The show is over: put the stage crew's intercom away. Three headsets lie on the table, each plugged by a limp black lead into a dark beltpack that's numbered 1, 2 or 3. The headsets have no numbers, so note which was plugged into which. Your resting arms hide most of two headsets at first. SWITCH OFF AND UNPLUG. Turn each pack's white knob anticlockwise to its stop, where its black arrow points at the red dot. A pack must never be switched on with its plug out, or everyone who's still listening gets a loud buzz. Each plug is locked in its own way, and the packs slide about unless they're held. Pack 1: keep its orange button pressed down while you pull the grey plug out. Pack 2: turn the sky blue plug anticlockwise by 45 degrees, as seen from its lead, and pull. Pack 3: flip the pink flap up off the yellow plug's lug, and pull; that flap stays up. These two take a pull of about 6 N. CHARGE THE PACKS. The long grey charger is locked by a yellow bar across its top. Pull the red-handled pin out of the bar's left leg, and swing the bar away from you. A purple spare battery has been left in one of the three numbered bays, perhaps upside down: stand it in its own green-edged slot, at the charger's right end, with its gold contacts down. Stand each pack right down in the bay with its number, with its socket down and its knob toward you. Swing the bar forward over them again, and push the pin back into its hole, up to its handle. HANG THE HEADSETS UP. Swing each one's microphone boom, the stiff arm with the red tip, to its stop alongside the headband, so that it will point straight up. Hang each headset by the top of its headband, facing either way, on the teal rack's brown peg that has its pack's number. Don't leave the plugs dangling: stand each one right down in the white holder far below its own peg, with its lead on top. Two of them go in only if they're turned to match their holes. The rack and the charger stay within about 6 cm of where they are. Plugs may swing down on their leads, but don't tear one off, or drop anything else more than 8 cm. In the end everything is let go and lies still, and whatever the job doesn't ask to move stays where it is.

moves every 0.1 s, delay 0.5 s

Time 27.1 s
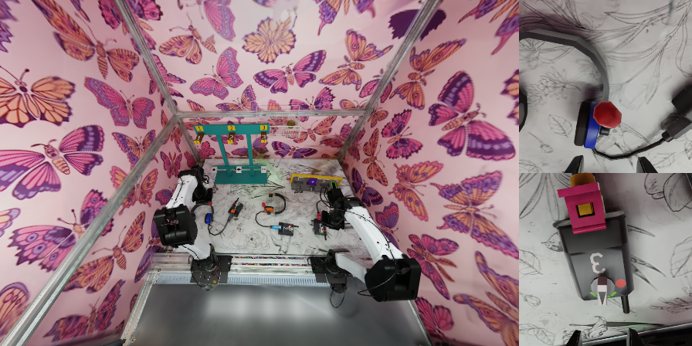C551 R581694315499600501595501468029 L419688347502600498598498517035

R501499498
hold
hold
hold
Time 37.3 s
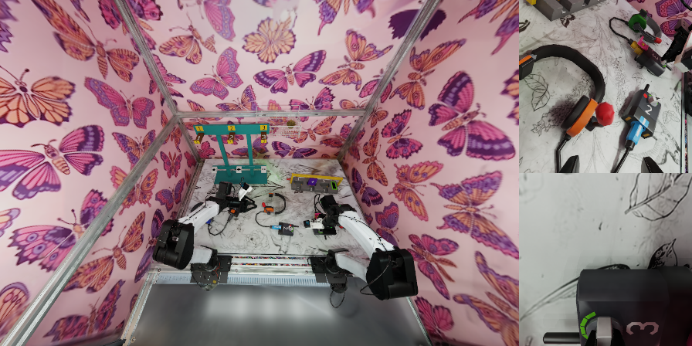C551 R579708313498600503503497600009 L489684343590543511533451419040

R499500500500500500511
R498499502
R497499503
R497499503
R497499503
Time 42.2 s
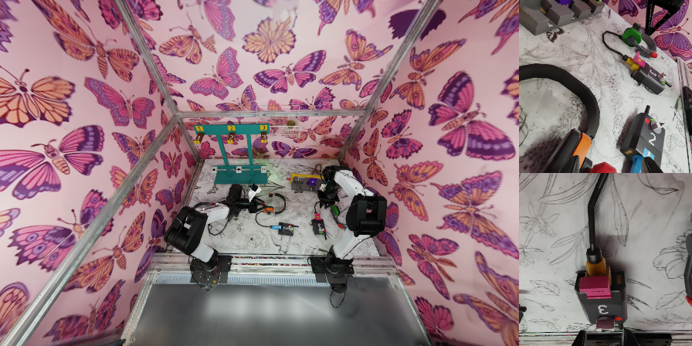C551 R583694340493596474599503485023 L502690345593535511529448419040

R500500500500500500519 L500501500500500500467
R500500500500500500519 L500501500500500500467
R500500500500500500511 L500501500500500500482
L500499500501501500491
L500499500501501500491
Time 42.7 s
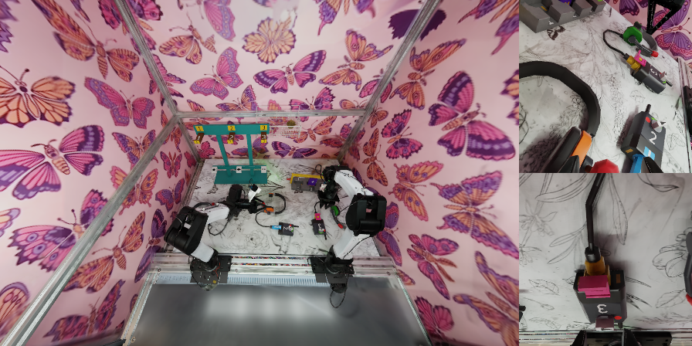C551 R583694340493596473599503484023 L502690345593535511529448419040

L500499500501501500491
hold
hold
hold
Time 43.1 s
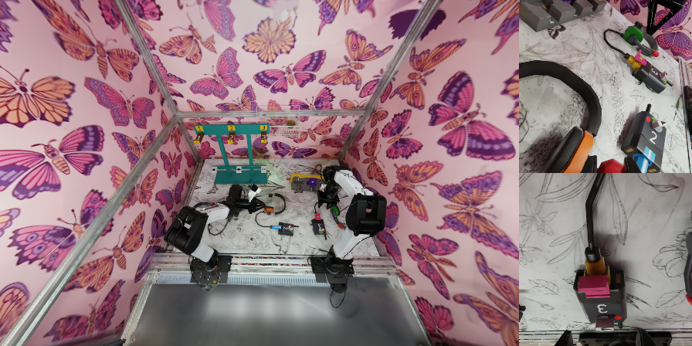C551 R583694340493596473599503484041 L502690345593535511529448420018

hold
L506499500500500507490
L512499499501500514490
L516498499501499521490
L516499499501498525490
L512500500501497527490
L510502500501496528490
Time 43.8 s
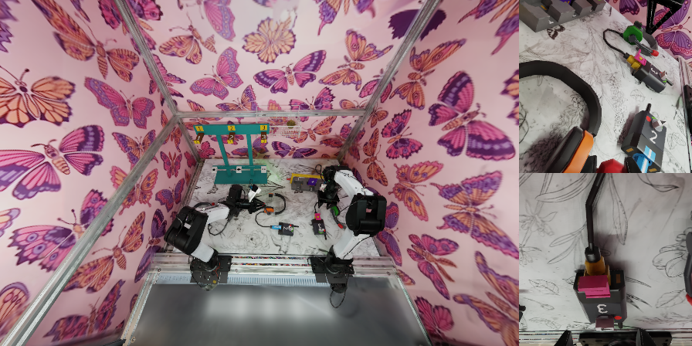C551 R583694340493596473599503484041 L502690345593536511529449419018

L509505500501495528490
L508509501500495529490
L507512501500495529490
L506511502500494529490
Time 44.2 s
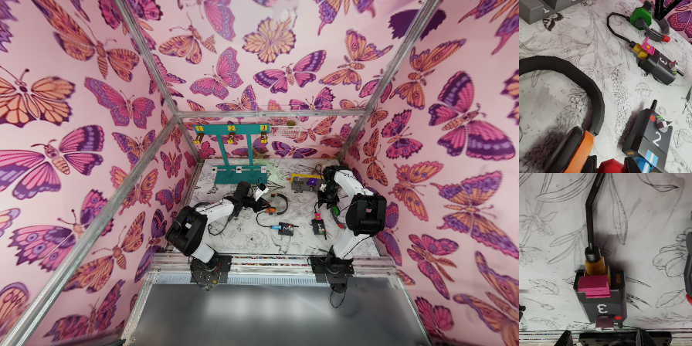C551 R583694340493596473599503484041 L510689344584553509536457417018

L505511501501495529490
L504510501501495529490
R495512497495496499500 L503511501501494529490
R491522495491492498500 L501511501501494528490
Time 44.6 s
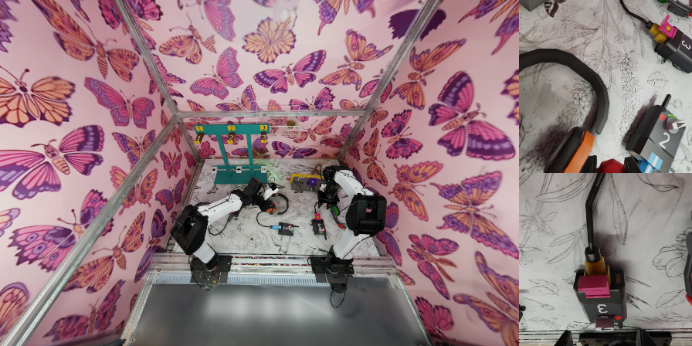C551 R583694340493596473599503484041 L517689343566575511546471416018

R491522495491492498500 L496509501501494522490
R490522493492492498500 L493508500501494520490
R493520493494493499500 L492507500501494518490
R494520492494493499500 L493507501501494518490
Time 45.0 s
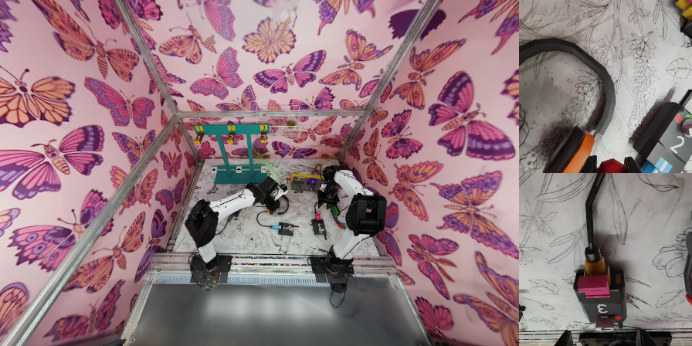C551 R583694340493596472599503484041 L522691343547587512550484415018

R494521493494493499500 L493506501502495516490
R495515495496494499500 L491504501502495512490
R497512495498495500500 L491504501502495512490
R498511495499496500500 L491504501501495513490
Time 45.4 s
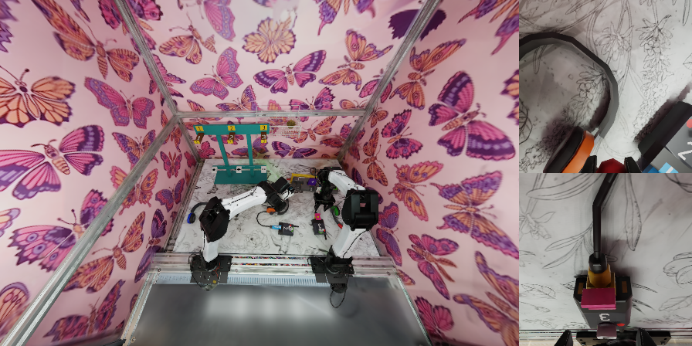C551 R581700338495593463599501490041 L525693343531594513552494415018

R499512493499497500500 L494505501502495513490
R499513494500497500500 L494504501502495513490
R499513494500497500500 L494504501502495513490
R498513495500497500500 L494504501502495513490
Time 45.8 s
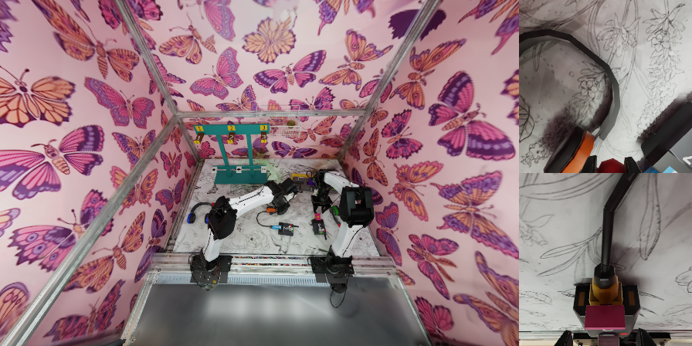C551 R579705337497591458600500493041 L526695343522596514553500415018

R498509496500497500500 L493502501502495510490
R498507497500497500500 L491501501502495508490
R498505497500497500500 L490499501502496506490
R498505497500497500500 L491499501502496505490
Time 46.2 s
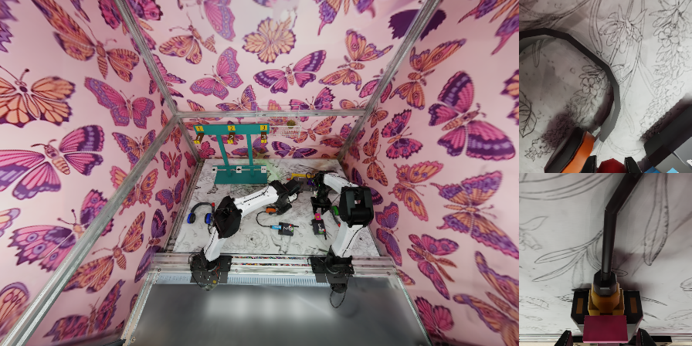C551 R579707336497590457600500493041 L527696343513598515553505415018

R499505496499497500500 L492499502502496505490
R499504496499497500500 L493499502502496504490
R499503497 L494498502502497503490
R499502498 L495498502502498502490
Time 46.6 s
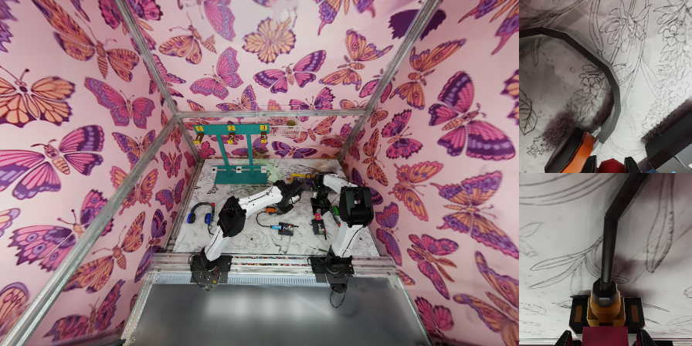C551 R579708336497591458600500493041 L527697343509599515553508415018

L498498501
L500498501
L501498500
L502498500
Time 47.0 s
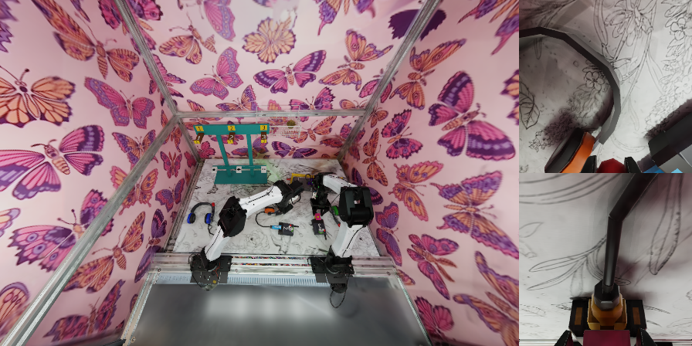C551 R579709335498590457600500495041 L526697343505599516554510417018

L502498500
L502498500
L502498500
L502498500
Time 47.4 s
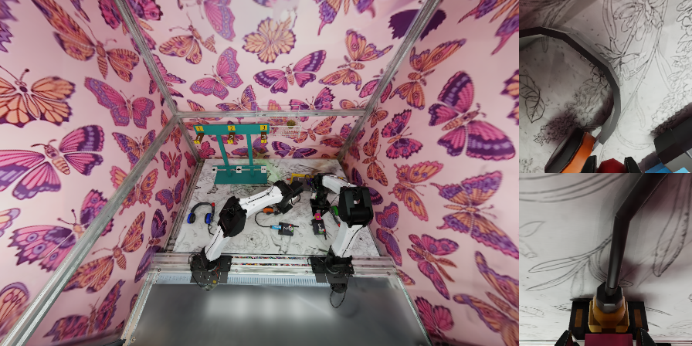C551 R579710335498590457600500496041 L525697343503599517555512417018

L502499500
L501499500
R500500500500500499480 L501498501500500499518
R500500500500500499480 L501499500500500499518
R500500500500500500489 L501499500500500499514
R500500500500500500494
R500500500500500500494
R500500500500500500494
R500500500500500500504
